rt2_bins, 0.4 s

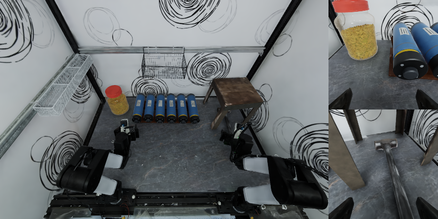R 363 -338 76, 91 -10 -40, -13 -99 -6, 93. L 355 306 102, 96 15 -23, 14 -99 -4, 93. Camera -74 57 798, 64 3 -77, 5 -100 0

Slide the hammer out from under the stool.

0 127 116 127 125 154 137 63 128 128 128 128 128 128 0
